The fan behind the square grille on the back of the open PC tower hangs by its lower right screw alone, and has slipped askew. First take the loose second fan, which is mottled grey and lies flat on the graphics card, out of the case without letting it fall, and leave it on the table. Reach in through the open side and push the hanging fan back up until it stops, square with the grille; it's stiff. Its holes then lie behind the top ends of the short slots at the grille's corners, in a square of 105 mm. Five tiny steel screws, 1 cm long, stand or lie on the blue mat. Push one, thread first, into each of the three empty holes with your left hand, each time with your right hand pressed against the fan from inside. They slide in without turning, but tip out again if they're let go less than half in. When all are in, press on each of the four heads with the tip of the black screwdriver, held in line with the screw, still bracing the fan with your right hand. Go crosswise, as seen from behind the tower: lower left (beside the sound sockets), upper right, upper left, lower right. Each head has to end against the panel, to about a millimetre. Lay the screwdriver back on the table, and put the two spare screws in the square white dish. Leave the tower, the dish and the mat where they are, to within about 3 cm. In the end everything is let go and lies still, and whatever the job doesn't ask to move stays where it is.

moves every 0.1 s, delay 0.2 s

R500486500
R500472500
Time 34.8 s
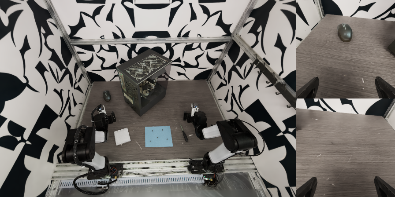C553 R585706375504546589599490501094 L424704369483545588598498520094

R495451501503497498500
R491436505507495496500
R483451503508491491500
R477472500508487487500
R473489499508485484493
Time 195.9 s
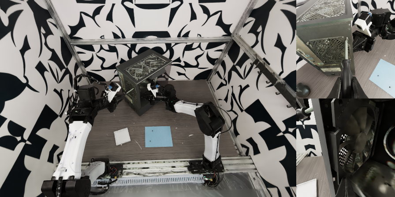C553 R488660377401501510510500599000 L466637356563543565567513427019

L503501500
L503500500
L503500500
L503500500499502500490
L503501500
L503501500
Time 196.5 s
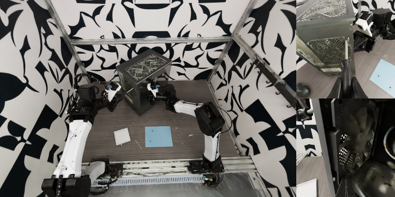C553 R488660377401501510510500599000 L466637357563543565567512427019

L503502498
L502502498
L501502498
L501502498
L501501498
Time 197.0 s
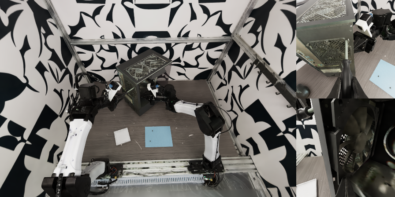C553 R488660377401501510510500599000 L466637358563543564566512426019

hold
hold
hold
hold
hold
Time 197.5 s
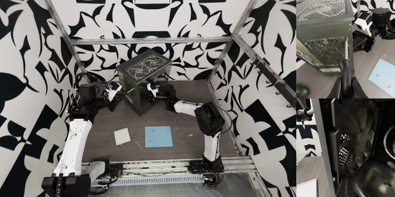C553 R488660377401501510510500599000 L467638357564544563566511426019

L501499501
L502500501
L502500501
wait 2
L499500502
L499500502
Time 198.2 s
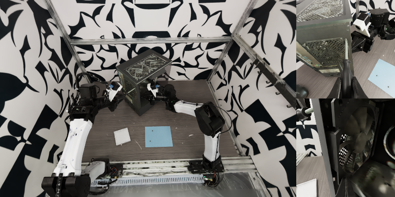C553 R488660377401501510510500599000 L467638357565544563565511425019

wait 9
L500500501
hold
L501500501
L502500501501501500490
L502500501
hold
hold
hold
hold
hold
hold
hold
L498500498
L495500495
L489500490
L485500485
L487501485
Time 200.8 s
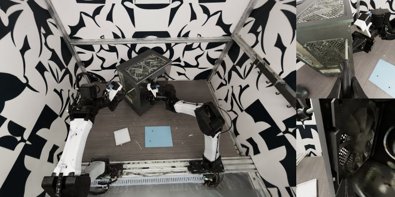C553 R488660377401501510510500599000 L467637358564543563565512425019

L494502484
L499505485496502499490
L499507486495501499490
L489507494495500499490
L478507502496500499490
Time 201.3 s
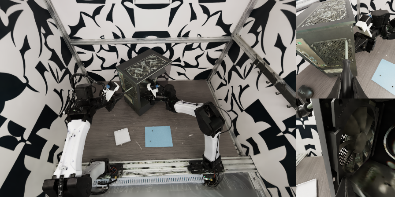C553 R488660377401501510510500599000 L464636357564541565565516426019

L469506512496499499490
L467504519497500499490
L470500518
L475498516
L481497513
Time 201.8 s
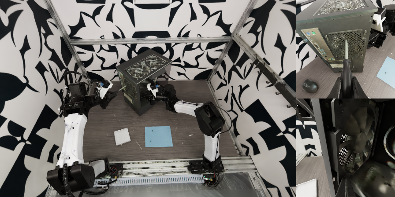C553 R488660377401501510510500599000 L453638363562543566568513428019

L486498511499502499490
L489499508498502498490
L492499504498501498490
L498498503498501498490
L503498501497501498490
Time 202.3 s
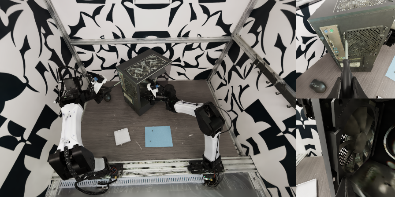C553 R488660377401501510510500599000 L446638371562542566567515428019

L505498502498501498490
L506498503498500498490
L506499502497500498490
L505500503497499498490
L503501504497499498490
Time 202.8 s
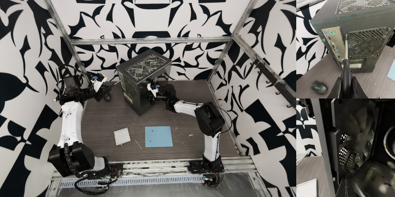C553 R488660377401501510510500599000 L446637373563542566566516427019

L501500504497498499490
L499501502497498499490
L498501501497498499490
L498500500497498500490
L498500500497498500490
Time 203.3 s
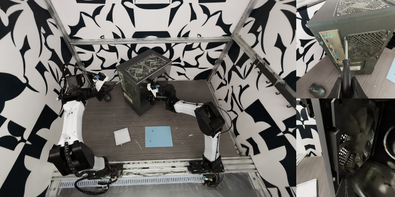C553 R488660377401501510510500599000 L448637374564541565566515426019

L498500500497498500490
L498501499497498499490
L499503498497499499490
L499503498497499499490
L499503499
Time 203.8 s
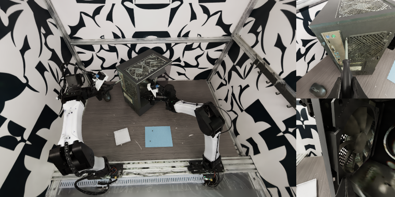C553 R488660377401501510510500599000 L448637374563541566567514427019

hold
hold
hold
hold
hold
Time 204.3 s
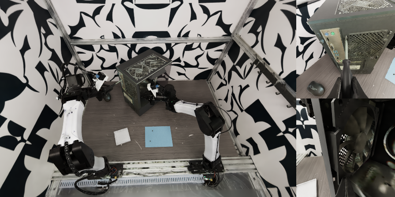C553 R488660377401501510510500599000 L448638374563543565567512427019

L501499501
L501499501
L501499502
L501499503
L502499503501501500490
L502500503
L503499503
L504499503
L504498503501502501490
L504498504
L503498503
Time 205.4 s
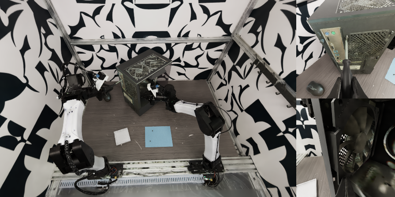C553 R488660377401501510510500599000 L448638375563543565567511427019

L504500501
L504501501
L504501501
L503500501
L502500501
